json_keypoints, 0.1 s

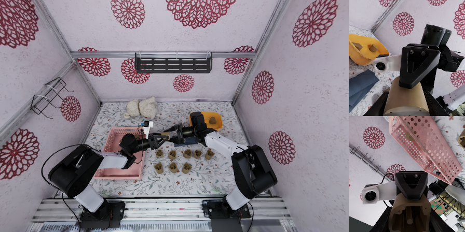R 314 -7 198, -2 97 -25, -69 -19 -70, 44. L 309 3 192, 32 -94 5, -67 -19 72, 45. Camera -52 -41 799, 64 -1 -77, -1 -100 0
{"right": {"points": [315.9, -123.4, 228.2, 336.0, -1.1, 220.7, 292.2, -13.4, 175.8]}, "left": {"points": [270.4, 116.2, 185.6, 287.6, -3.3, 215.1, 330.8, 8.9, 168.6]}}

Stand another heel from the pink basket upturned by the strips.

{"right": {"points": [316.8, -123.5, 228.2, 333.1, -2.6, 215.8, 298.6, -12.0, 180.6]}, "left": {"points": [267.6, 120.3, 185.4, 275.1, -1.8, 224.8, 337.2, 15.5, 159.1]}}
